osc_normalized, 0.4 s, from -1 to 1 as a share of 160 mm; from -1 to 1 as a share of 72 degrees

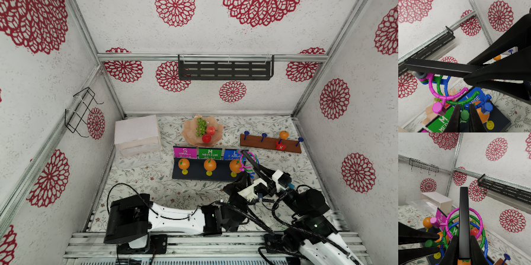R 197 -144 299, 70 69 16, 64 -71 28, 14. L 181 -100 275, 90 -43 -1, -37 -76 -53, 10. Camera -115 75 894, 63 -1 -78, 0 -100 0

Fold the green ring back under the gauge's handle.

[-0.004, 0.004, 0.004, 0.004, 0.005, 0.004, 1.00, -0.001, 0.004, -0.001, 0.000, -0.003, 0.000, 0.54]
